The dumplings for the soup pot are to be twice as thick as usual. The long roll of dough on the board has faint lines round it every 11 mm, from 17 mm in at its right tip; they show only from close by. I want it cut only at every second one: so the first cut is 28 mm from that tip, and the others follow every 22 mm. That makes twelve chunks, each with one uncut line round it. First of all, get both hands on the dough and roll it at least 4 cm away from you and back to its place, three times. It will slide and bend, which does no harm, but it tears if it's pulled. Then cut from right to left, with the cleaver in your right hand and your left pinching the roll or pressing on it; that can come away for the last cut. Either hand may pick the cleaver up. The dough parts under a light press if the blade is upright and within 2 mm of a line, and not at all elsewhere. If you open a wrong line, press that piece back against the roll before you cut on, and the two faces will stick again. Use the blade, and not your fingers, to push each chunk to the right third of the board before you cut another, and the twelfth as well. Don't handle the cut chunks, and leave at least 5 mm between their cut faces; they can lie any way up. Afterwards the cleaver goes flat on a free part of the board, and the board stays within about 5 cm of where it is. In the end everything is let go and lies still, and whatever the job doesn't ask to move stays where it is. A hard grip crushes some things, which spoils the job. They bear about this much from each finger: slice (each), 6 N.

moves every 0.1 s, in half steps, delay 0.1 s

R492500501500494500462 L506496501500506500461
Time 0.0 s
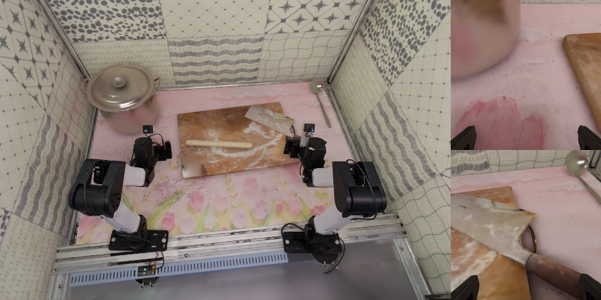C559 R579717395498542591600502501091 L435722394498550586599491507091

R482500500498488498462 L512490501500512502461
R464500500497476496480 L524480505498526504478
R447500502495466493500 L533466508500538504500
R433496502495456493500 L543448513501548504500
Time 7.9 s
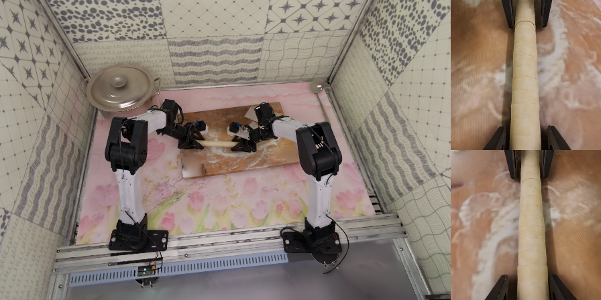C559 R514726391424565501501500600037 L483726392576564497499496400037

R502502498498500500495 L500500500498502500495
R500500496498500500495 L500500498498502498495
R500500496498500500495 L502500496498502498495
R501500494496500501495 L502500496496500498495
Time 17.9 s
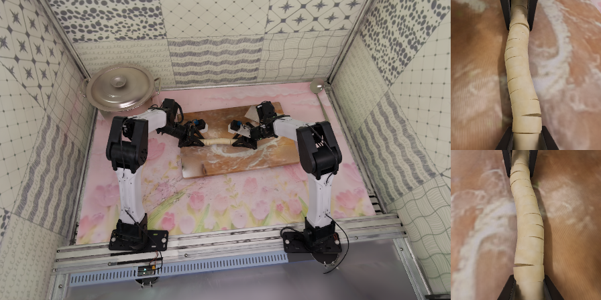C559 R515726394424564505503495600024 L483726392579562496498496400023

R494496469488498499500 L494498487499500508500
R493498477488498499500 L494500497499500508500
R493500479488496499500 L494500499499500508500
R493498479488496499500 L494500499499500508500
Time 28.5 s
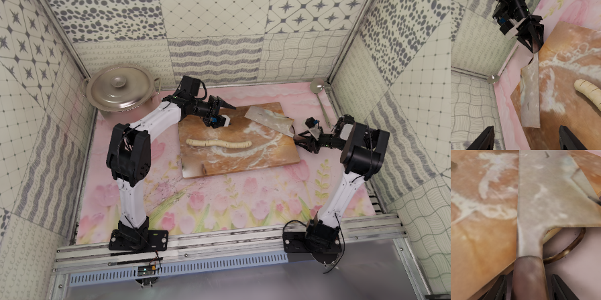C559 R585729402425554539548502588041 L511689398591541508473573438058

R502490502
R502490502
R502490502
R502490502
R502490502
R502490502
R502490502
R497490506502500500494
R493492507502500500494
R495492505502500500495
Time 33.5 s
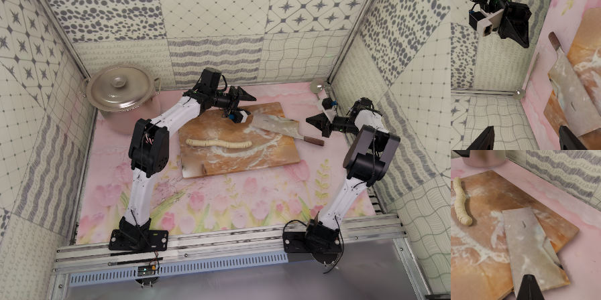C559 R587699405418538543547500588000 L530685407594532506472588462058

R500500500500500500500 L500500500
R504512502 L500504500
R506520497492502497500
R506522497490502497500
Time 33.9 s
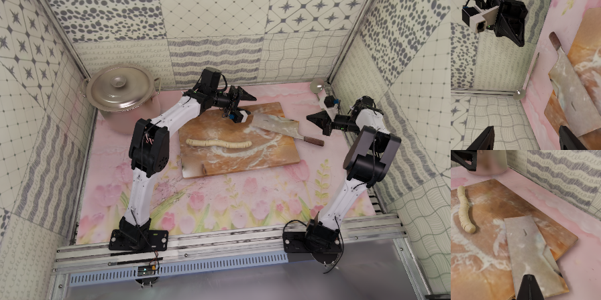C559 R586696406417534544546497589000 L529685407594532506472588462058

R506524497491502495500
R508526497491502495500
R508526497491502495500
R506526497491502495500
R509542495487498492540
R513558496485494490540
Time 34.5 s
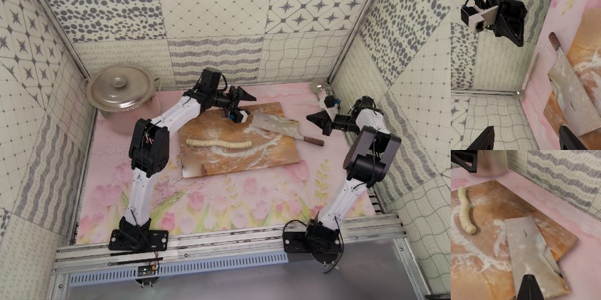C559 R586696405417535544546498589015 L529685407594533506472588462058

R519582494483488490537
R523604495481482488513
R520594488481484490507
R518596482481482490500
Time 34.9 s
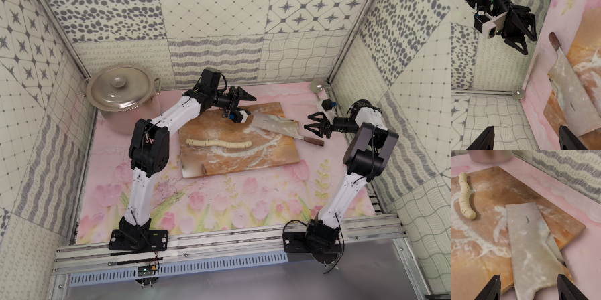C559 R589707406416541536540501592052 L529685407594533506472588462058

R517590480481480490500
R518580484483482490500
R514582482483484492500
R511574479485486494500
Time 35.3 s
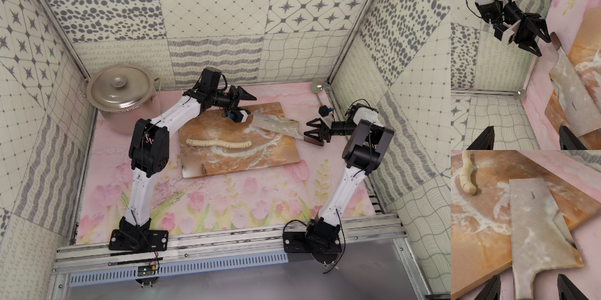C559 R591717405416547527532504594052 L530685407594532506472588462058

R510566483487488494500
R508554485488490497500
R506548485488492499500
R504542486490494499500
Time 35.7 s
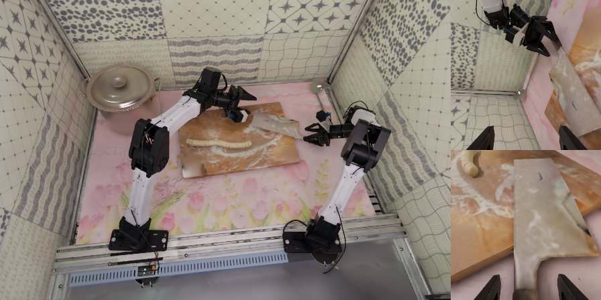C559 R592723404416549522528505596052 L530685407594532506472588462058

R501542488490496501500
R501542488490496501500
R501540488490498501500
R501542490490496501500
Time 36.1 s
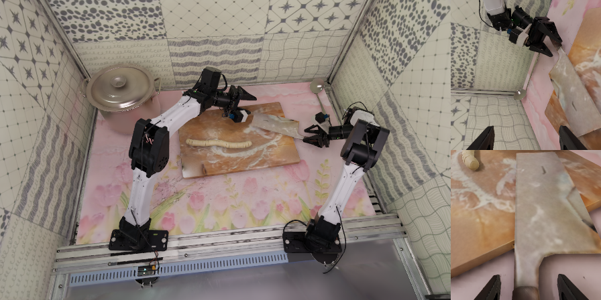C559 R592726404415549521526505596052 L530685407594532506472588462058

R501542490490496501500
R501542492490496501500
R499536490490498501500
R501528490492498499500
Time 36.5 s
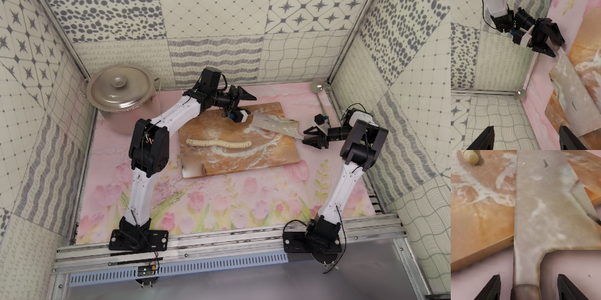C559 R592728404415549519526506597052 L530685407594532506472588462058

R501524492492498499500
R501524492492498499500
R501524492492498501500
R499522492492498501500
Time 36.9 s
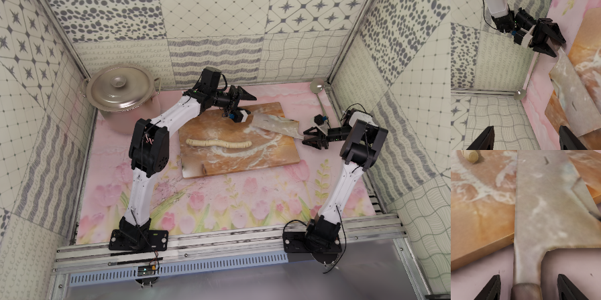C559 R592729404415550519525506597052 L530685407594532506472588462058

R499516492494500501500
R499512494
R499512494
R499512494
R499512494
R499512494
R499512494
R499512494
R499512494
R499512494
R499512494
R499512494496498500460
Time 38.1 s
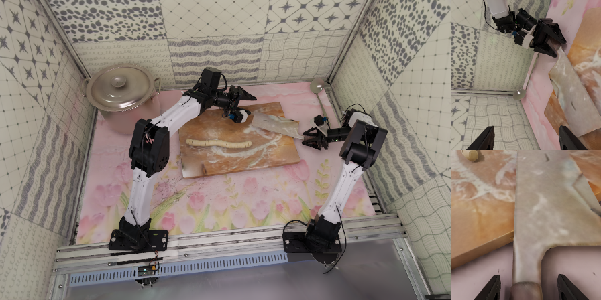C559 R592730404415549519525507596052 L530685407594533506472588462058

R499512494496498500460
R499510494496498500466
R500512498498498498474
R500512498498498498474
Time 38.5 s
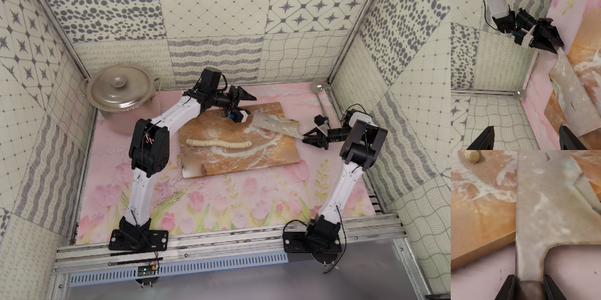C559 R592730403415549518525508596027 L530685407594533506472588462058

R500512498498498498474
R500512498
R498512498
R500512498
R500512498
R500512498
R498512498
R498512498
R500512498
R500512498
R500512498
R500512498
R500512498
R500512498
R498508498496500500490
R498502498
R494490497492506501490
R492478497488510501490
R488464497484514502490
R488450497479518504490
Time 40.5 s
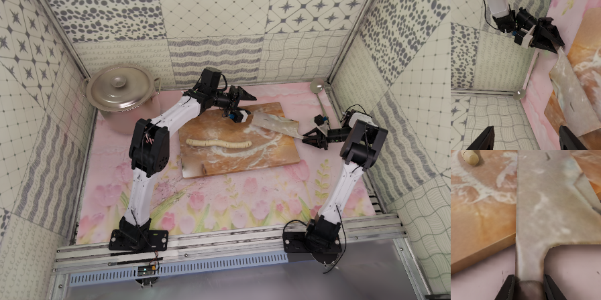C559 R591729403414548519528512595027 L530685407594533506472588462058

R488436499475524503490
R486424498472526501490
R486420500472528501490
R485416504476526501490
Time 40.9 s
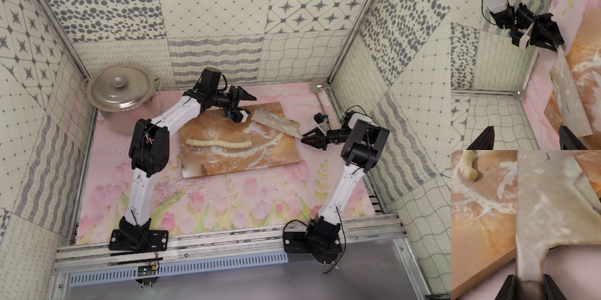C559 R589726401415549521537526589027 L530685407594533506472588462058

R487422506482524502490
R491426509488520503490
R495432511498514502490
R498438514504510500490
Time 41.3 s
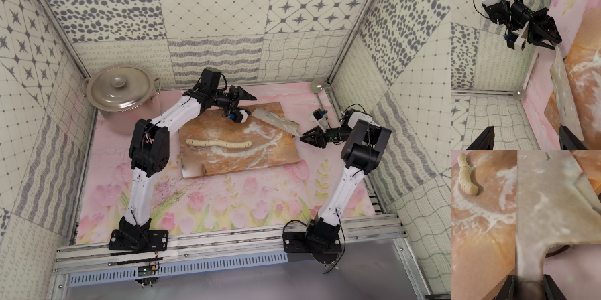C559 R587722400417551522544537582027 L530685407594533506472588462058

R500442514508506501490
R500444514508506499490
R500444514510506499490
R500444514510504499490
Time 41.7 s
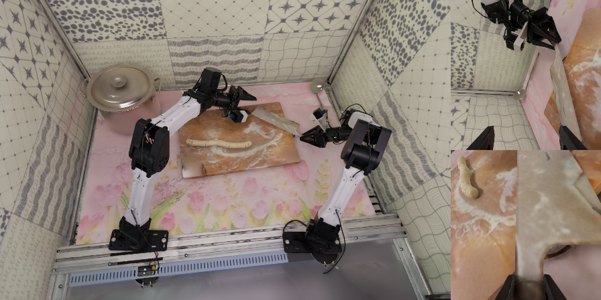C559 R587721400417551522545539580027 L530685407594533506472588462058

R500448514512504499490
R498454514514502502490
R496460514514500504490
R495470511513498506490
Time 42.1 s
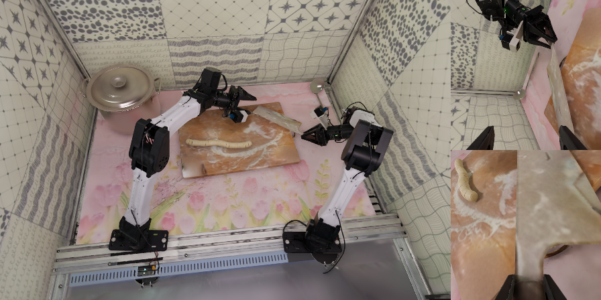C559 R588717400419553524548537579027 L530685407594533506472588462058

R495480509509498505490
R495484507509498507490
R495488507507498507490
R496492503505500505490
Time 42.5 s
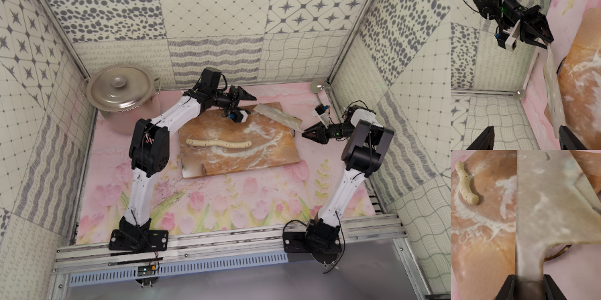C559 R588716402418552526547535581027 L530685407594533506472588462058

R496496501
hold
R498504498
R498504498
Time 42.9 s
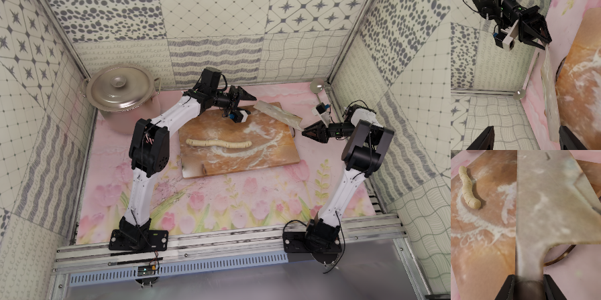C559 R587715402418550527547534581027 L530685407594533506472588462058

R498504498
R498504498
hold
hold
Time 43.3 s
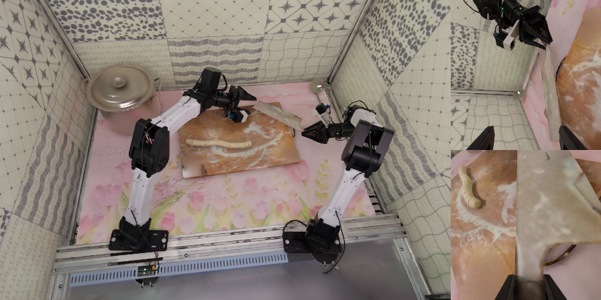C559 R587715402418550526547534581027 L530685407594533506472588462058

hold
hold
hold
hold
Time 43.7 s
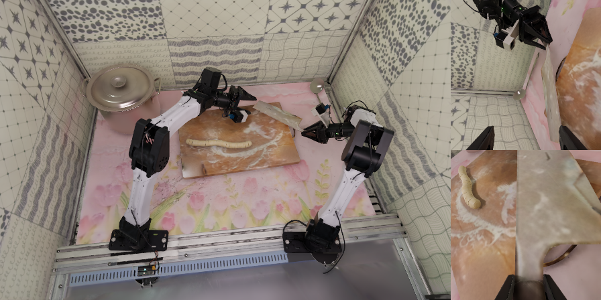C559 R587715402418550527547534581027 L530685407594533506472588462058

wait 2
R495494493498500500490 L505498495500502500500
R489486489496502501490 L507498489502504500500
R478468479494504501490 L515494478502510500500
R469454472492508501490 L522492468502514500500
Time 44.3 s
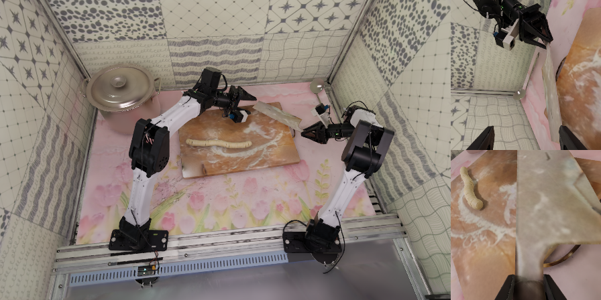C559 R585714400418550526548536580027 L530685407594533506472588462058

R462444467492510503490 L524492465502516502500
R460440467490512503490 L522496466500516502500
R461444469490512503490 L513504473498512502500
R467452474488512503490 L506510481496508501500
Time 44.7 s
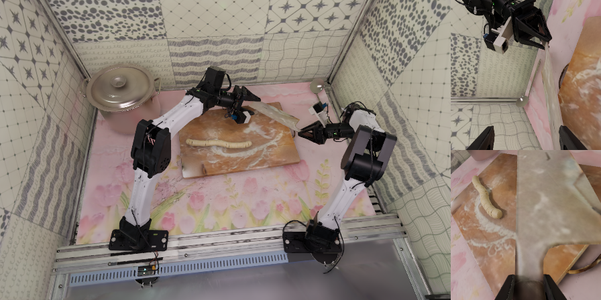C559 R578703393418551528551539577027 L533682404595533501470589466058

R476466481490510503490 L502510486496506501500
R483476488490510503490 L502510486498506502500
R487484490492510503490 L502510486498506502500
R489486493494508501490 L503508488498506500500
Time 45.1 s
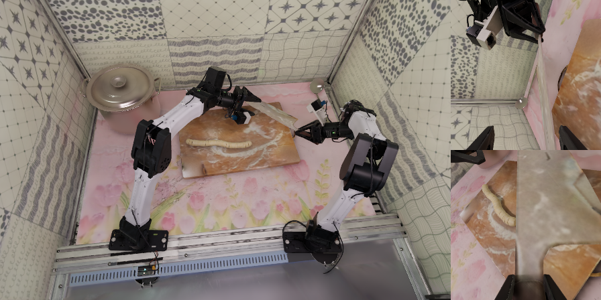C559 R574696389419551529553544572027 L533683403594533501469589465058

R490486497496506501490 L503508490
R492486501 L503506492
R498494504 L503506494
R498496502498504500490 L500504496
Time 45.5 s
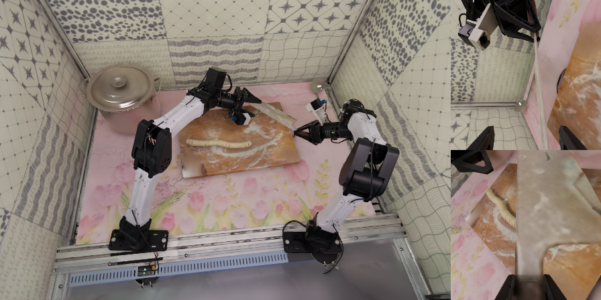C559 R572693387419551529554546570027 L533683402595533499469589466058

R496496501 L500504498
R494494499 L498504500
R494492501 L498504500
R499496506 L498504500
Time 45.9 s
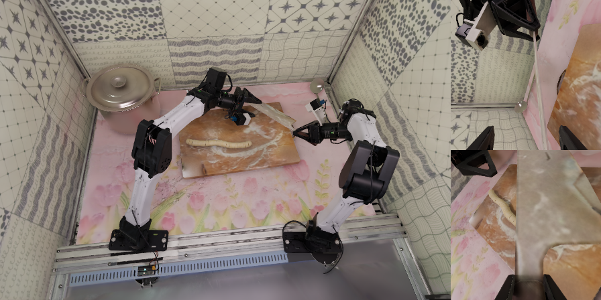C559 R570692386419551529555548568027 L533683402595533498469589466058

R503502508
R505506509
R505506509
R505506511
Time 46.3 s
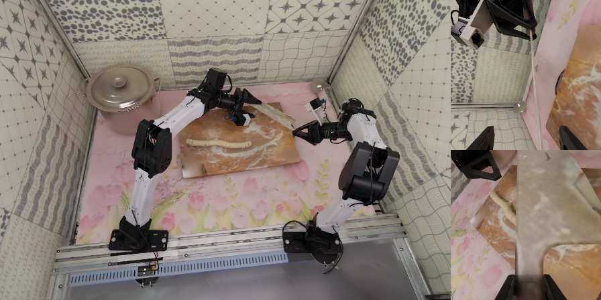C559 R570691386419551530555548568027 L533684402594533498469588465058

R505506511
R505506509
R505506507
R503506506
R503506504
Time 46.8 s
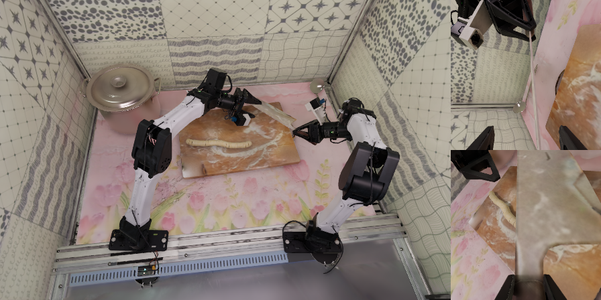C559 R570691387419551531555547569027 L533684402594533498468588465058

R504506502
R502506502
R502506502
R502506502
R502506502
R502504500
hold
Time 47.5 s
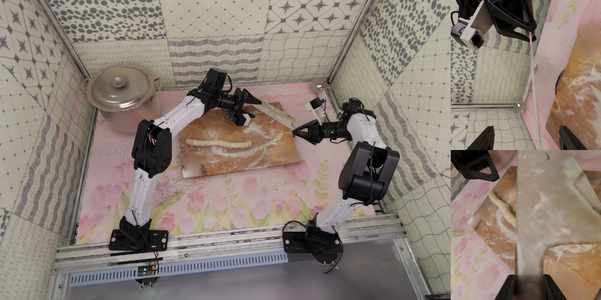C559 R570692387419551530555547569027 L533684402594533498468588465058

hold
hold
L508504503500500500495
L515512508498498500495
L528526516496498500495
